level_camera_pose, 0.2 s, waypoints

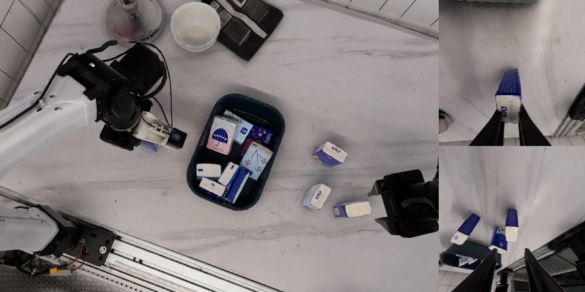R 298 624 22, -19 98 -4, 18 0 -98, 41. L -176 669 177, -3 100 -3, -34 -4 -94, 20. Camera 751, 0 98 22, 100 0 0
R574656255481598496518500402041 L456667294497600497466496406020

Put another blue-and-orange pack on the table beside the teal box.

R574656255481598496518500402042 L456668296499600500466499406015
